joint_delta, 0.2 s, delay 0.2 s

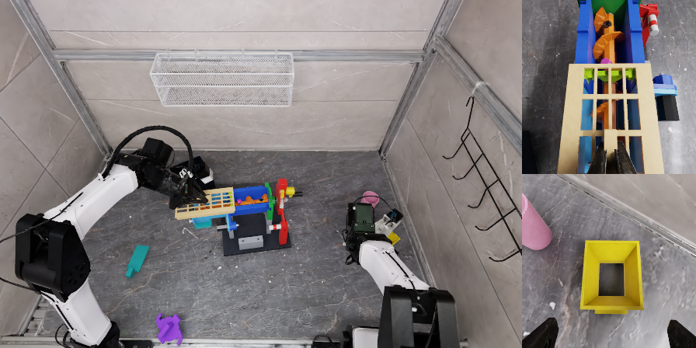R joints -4 76 36 -19 33 42, 287 -414 89, 39 -56 -73, -82 -57 0, 89. L joints -15 104 87 -53 41 59, 369 96 188, 10 -71 -70, -99 -15 0, 9. Camera -115 -77 873, 65 1 -76, 1 -100 0

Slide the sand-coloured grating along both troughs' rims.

R500500500500500500501 L494501499505493486491
